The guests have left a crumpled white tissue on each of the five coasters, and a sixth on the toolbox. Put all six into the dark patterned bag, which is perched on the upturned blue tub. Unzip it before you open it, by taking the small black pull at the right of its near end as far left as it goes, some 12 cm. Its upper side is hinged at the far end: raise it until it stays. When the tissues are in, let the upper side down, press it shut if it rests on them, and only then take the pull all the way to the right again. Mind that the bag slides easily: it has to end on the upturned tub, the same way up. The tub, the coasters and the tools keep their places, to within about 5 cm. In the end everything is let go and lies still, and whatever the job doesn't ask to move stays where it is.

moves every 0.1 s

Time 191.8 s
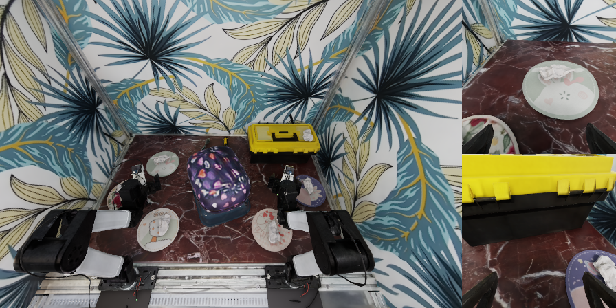C553 R566680355524533591597497476094 L401683354481537591598505519094

R495496490497497500489 L509499496501505500500
R489491480494493500490 L518497492501510500500
R477481460489486499471 L537493482503520500494
R465475446485480499476 L554486476506528500494
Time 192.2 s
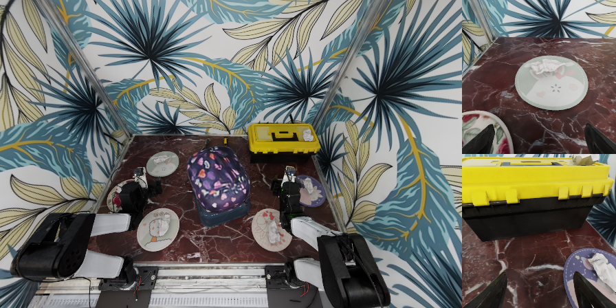C553 R563672348517535592598497483067 L407684351490538592600504509090

R456482436478476498464 L564482471507534500493
R453496431471474496475 L566481470508537501500
R450504431466474494487 L564481468508538501493
R450502430465474494500 L564485464507539501495
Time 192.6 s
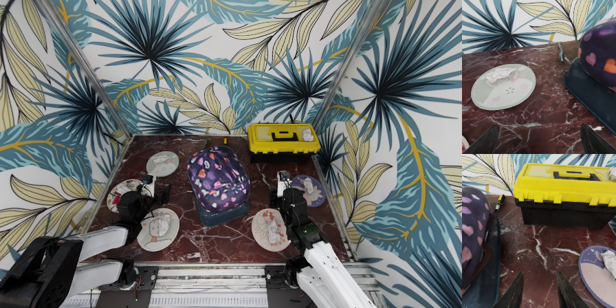C553 R546660330492547588599496511036 L426678342523530592597503475082

R451499431467476493500 L565488459506539501500
R454496433469478493500 L565490455505540502500
R462496441473483494500 L562490452505539502500
R472495452477488494500 L558491450504538502500
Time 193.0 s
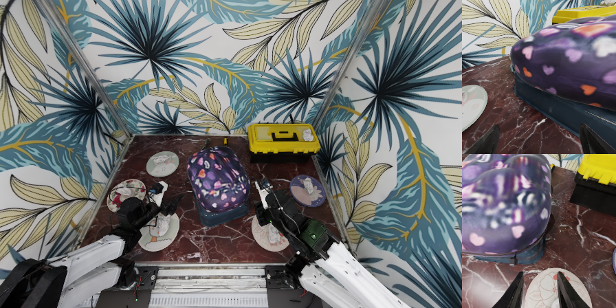C553 R527655311469568566590499543036 L445673330557523579580505440081

R486498467484495494500 L550495453503534502500
R493497477489498496500 L542498457502530502500
R501498488494502497500 L528501467501522502500
R504496495498503499500 L519501475501516502500
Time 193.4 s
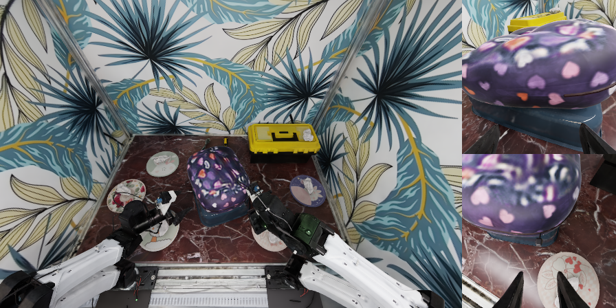C553 R523656304470578554588500548036 L457671319577522560561507421081

R505494499500503500500 L511501485501510502500
R503492501 L507501490501506501500
R503491501 L504500494501504501500
R502491502502502501500 L503499496502503501500
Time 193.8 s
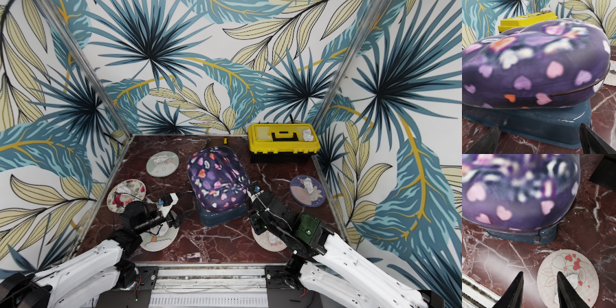C553 R524656304471579554588500547036 L459671317579523557557507418081

R502492502502502501500 L502500496
R501494501 L502499497
R501497500 L502499497
L501499498
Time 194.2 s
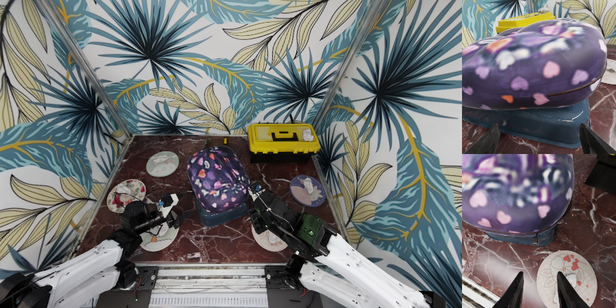C553 R524655304471578556589500546036 L459671316580523555555509417081

hold
hold
hold
hold
R494505504500504500500 L506499501
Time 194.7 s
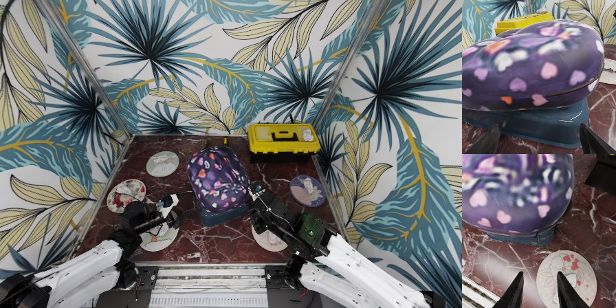C553 R524655304471578556589500545036 L460671316581522555554509416081

R489509508500508500500 L513498502
R486514513500510500500 L519496504
R486518518501511500500 L521491510500497499500
R489520520501509501500 L519484515502495498500
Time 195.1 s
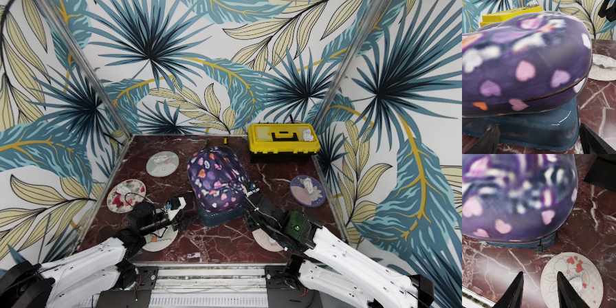C553 R520658307477579557592499539036 L466673313582527550550508414081

R492523519501506501500 L516481517503494497500
R495520517502503502500 L509484515503494496500
R495519515 L503488513503494497500
R496514510 L500489512502495497500
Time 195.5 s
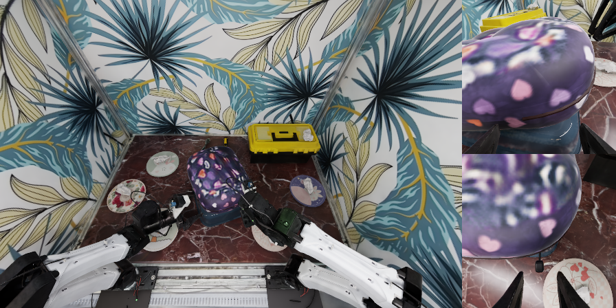C553 R518663311478578559594500535036 L469672315582526552551509414081

R496510506 L501489510502496497500
R498508503 L501489509502497497500
R499509501 L501489509502497497500
R500510501 L501490508502497497500
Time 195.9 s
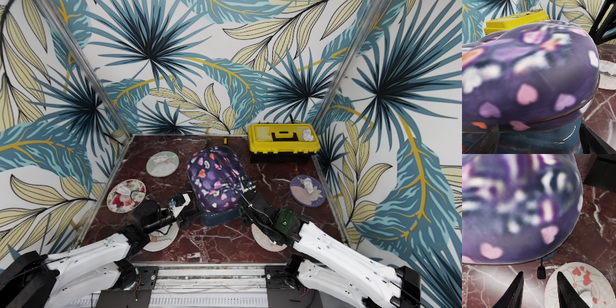C553 R517663312477577560594501535036 L469670316581524553553509415081

R501511500 L501493506501498498500
R500509500 L500497503
R499506499
R499502500
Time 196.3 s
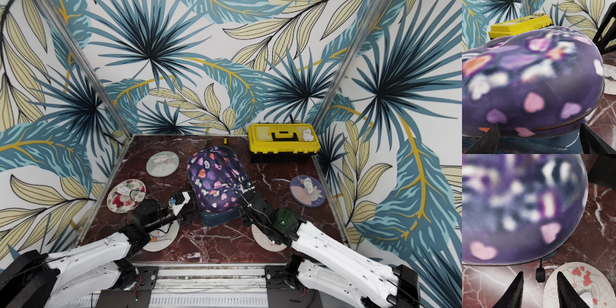C553 R518665312478578559593500536036 L470669317581523555554509416081

hold
hold
hold
hold
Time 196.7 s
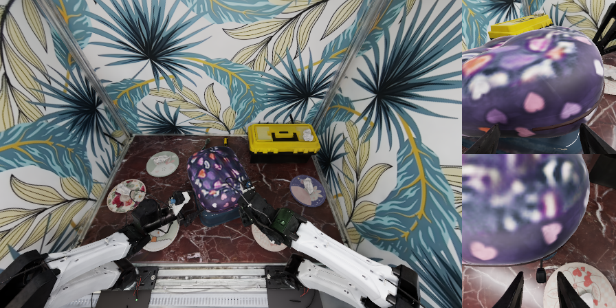C553 R517665312477578559593500536036 L470669317581523555554509416081

R500500499500501500464
R500500499500501500464
R501500500500501500485
R502500500500501499492
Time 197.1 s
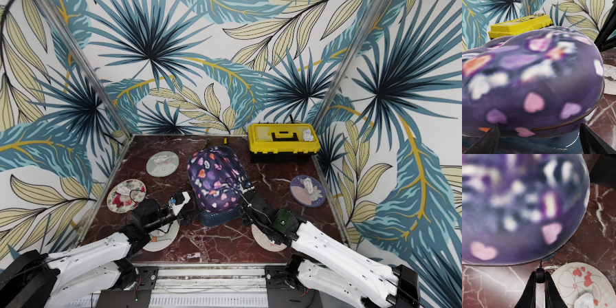C553 R517665312477578559593500536009 L470669317581523555554509416081

R501500500500501499492
R501500500500501499492
R491500497
R481500494
R468499490
R462498488
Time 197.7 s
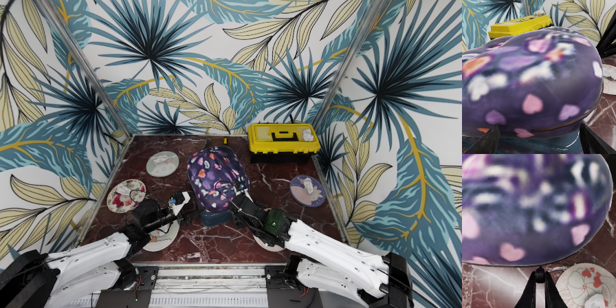C553 R510665310477577559593500536009 L470669317581523555554509416081

R460499487
R460499487
R460499487
R461499486
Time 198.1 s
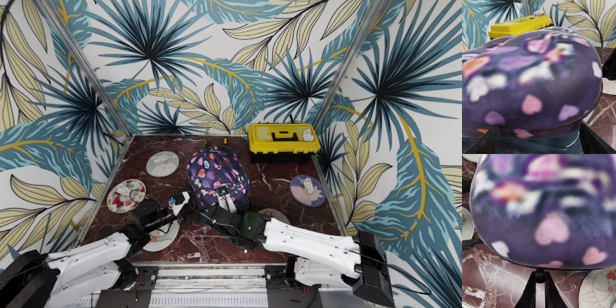C553 R495665305477577559593500537009 L470669317581523555554509416081

R463499488500505499492 L497501501500503500500
R464499490500509499492 L494500502500507500500
R468499494500515499492 L490500505500514500500
R472499497500520499492 L488499505501521500500
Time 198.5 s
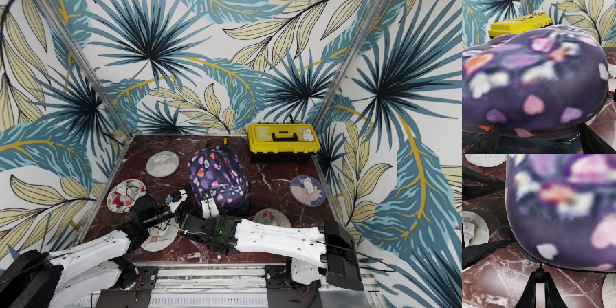C553 R483665303484577561596499527009 L466670320583523551550508414081

R480499498499518500492 L493498502501521500500
R486498496499513500492 L498497497502520500500
R495498494499507500492 L502497492502515500500
R498499494499503499492 L503498491502510499500
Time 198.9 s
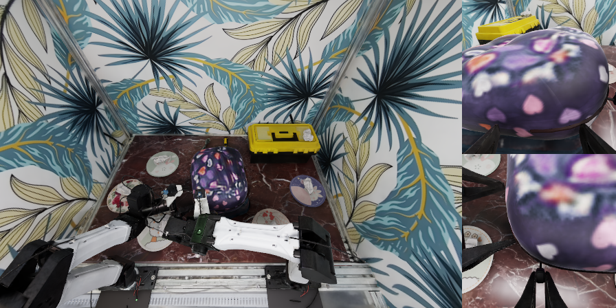C553 R478665303491577563599500513009 L464669322589523539538508408081

R500499495 L503500491501507499500
R501499496 L502501494500505500500
R500499497 L501501495500504500500
R501500497 L500501496
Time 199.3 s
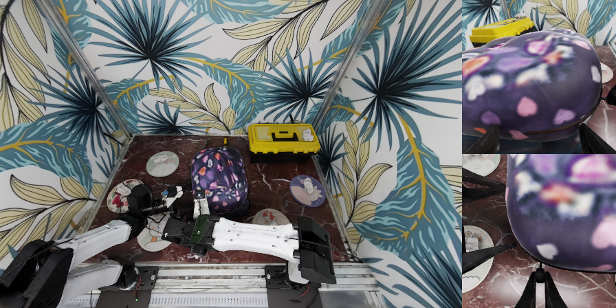C553 R477665303491577563599501513009 L465669320591522536535508407081

R501500498 L500501498
R501500498
hold
hold
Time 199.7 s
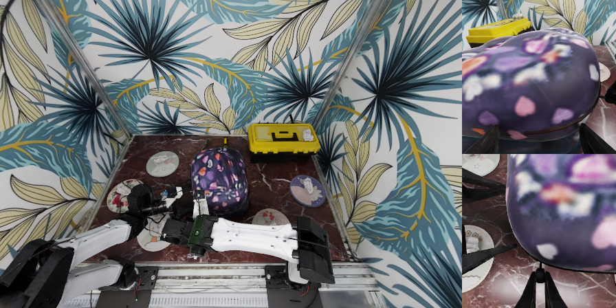C553 R477665302492577563599500512009 L464669320591522534533508406081

hold
hold
R501500500500500499528
R501500500500500499527
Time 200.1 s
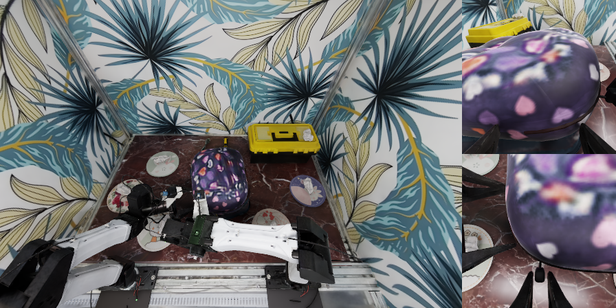C553 R478665302493578563599499513025 L465669320591522534533508406081

R500500500500500500520
R498499502
R498498503
R498498503
R499489495501498502500
R500480487501495502500
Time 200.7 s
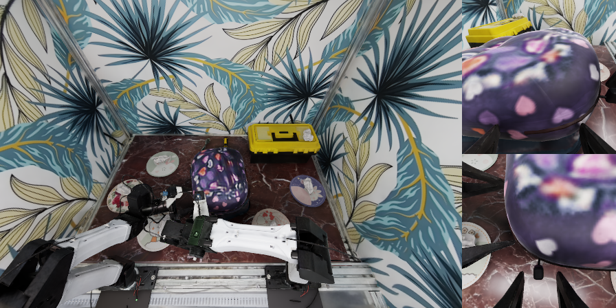C553 R478665301493578562599497514035 L465669320591522534533508406081

R518463486499487502492
R537447488497480502492
R556438495495476502485
R566443499494473500489
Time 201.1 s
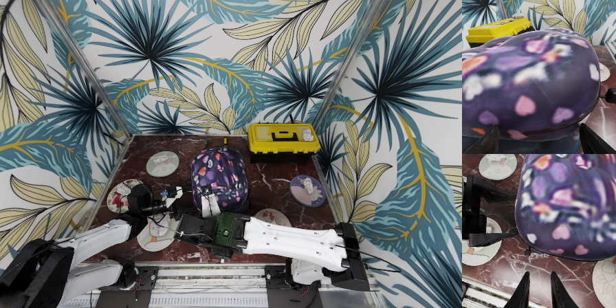C553 R488647299477577560595505530020 L465669320591522534533508406081

R569462504492468496485
R568478504491463493490
R558497507495461496488
R545509506500458502494
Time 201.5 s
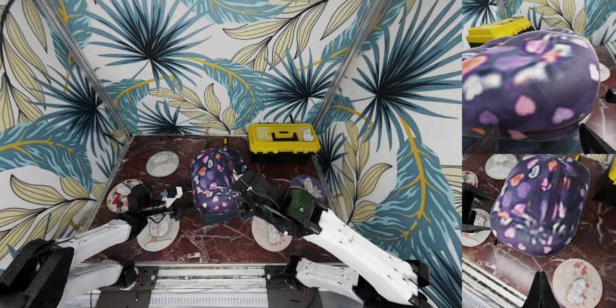C553 R514636308467580550587506548000 L465669320591522534533508406081

R528521506507456510500
R514521511514456518500
R502523518520455525500
R497521525525456529500
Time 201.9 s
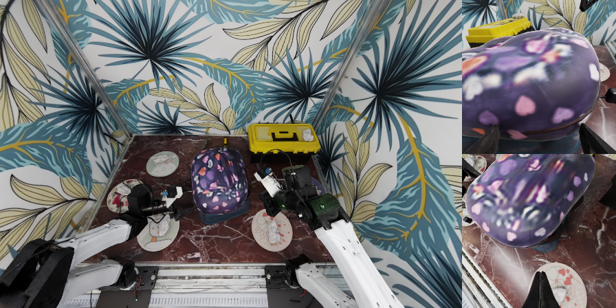C553 R529649315447573543572513568000 L465669320591522534533508406081

R496521529528456531500
R498519531531457532500
R496517532533460532500
R494515529534463533500
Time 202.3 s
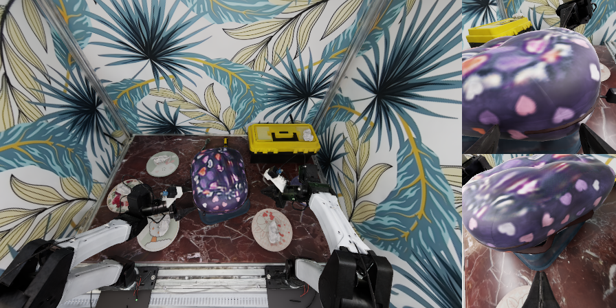C553 R534665328419551529543519588000 L464669320591522534533508406081

R481504525530473526500
R472494527526483520500
R471482521521490514500
R475483514513494512500
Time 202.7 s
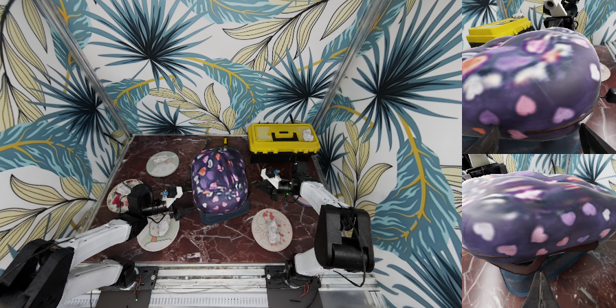C553 R528668336409534523525502597000 L464669320591522534533508406081

R485490505504497510500
R491494499500498509500
R494494495498498508500
R494495493497497508500
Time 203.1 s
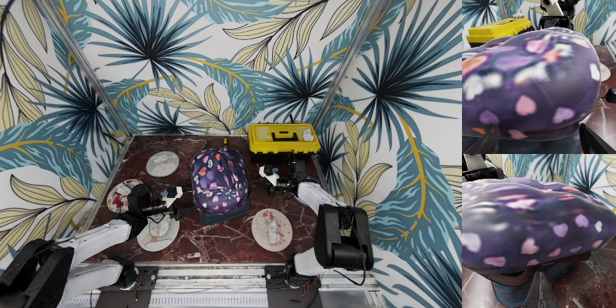C553 R526667339409532525526498597000 L464669320591522534533508406081

R494496491497497507500
R494497490497496507500
R495497491497497506500
R497496494498498505500
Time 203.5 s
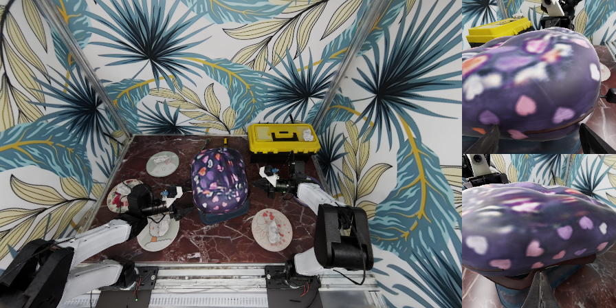C553 R525667338407528523524501597000 L464669320591522534533508406081

R498498496499498503500
R499498498
hold
hold
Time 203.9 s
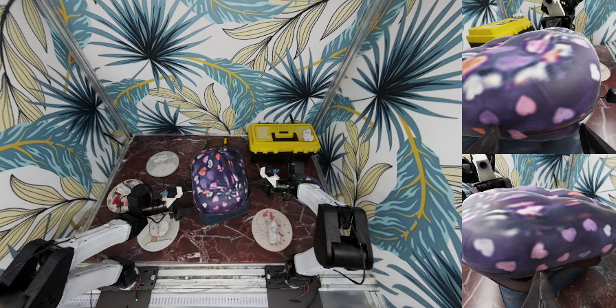C553 R525666337406526521523503597000 L464669320591522534533508406081

hold
hold
hold
hold
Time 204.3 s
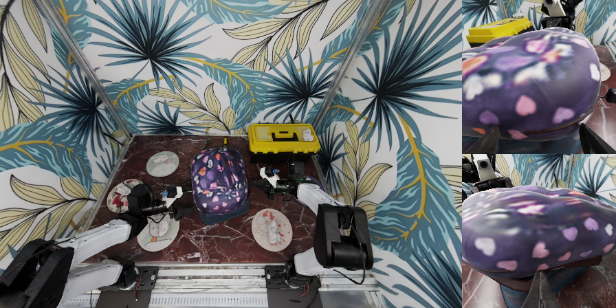C553 R525667336406526521523503597000 L464669320591522534533508406081

R500499502
R500499502
R496498501 L499500504501497500500
R491498499501502500500 L497499508501495500500
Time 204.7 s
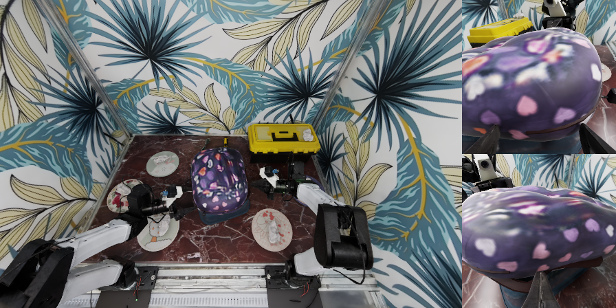C553 R524667337406526520522503598000 L464669320591522536534509407081

R489499497 L501499505500495500500
R490500495 L506501500499497500500
R494498497501503499500 L508501497
R494498496 L508501495
